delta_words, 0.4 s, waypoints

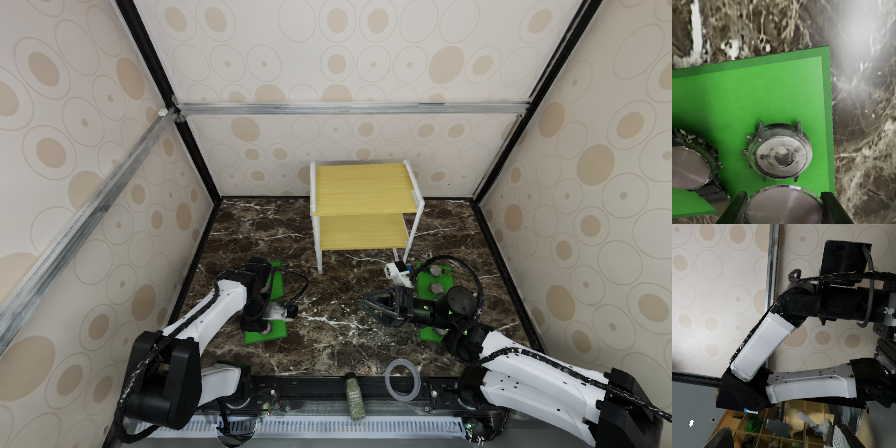R 73 585 258, -98 -12 13, -11 99 10, 53. L -217 817 295, 0 100 -2, 3 -1 -100, 39. Camera 876, 1 77 64, 100 -1 0

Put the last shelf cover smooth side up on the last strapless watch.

R right 0 open 1 L right 3 down 17 away 3 tipaway 1 close 3
